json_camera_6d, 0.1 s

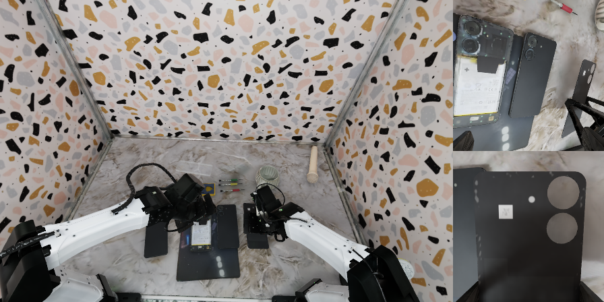R 106 270 795, -20 39 90, 98 10 18, 78. L -78 214 733, 39 37 84, 84 -53 -16, 94. Camera 831, 3 -68 -74
{"right": {"position": [0.106, 0.270, 0.795], "rotation": [0.019, -0.914, 0.406, 0.979, 0.099, 0.178], "gripper": 0.078}, "left": {"position": [-0.078, 0.214, 0.733], "rotation": [-0.387, -0.768, 0.511, 0.836, -0.526, -0.158], "gripper": 0.094}}

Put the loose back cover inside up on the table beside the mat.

{"right": {"position": [0.125, 0.291, 0.820], "rotation": [-0.036, -0.922, 0.385, 0.998, -0.014, 0.060], "gripper": 0.067}, "left": {"position": [-0.089, 0.227, 0.751], "rotation": [-0.221, -0.786, 0.578, 0.952, -0.303, -0.048], "gripper": 0.095}}
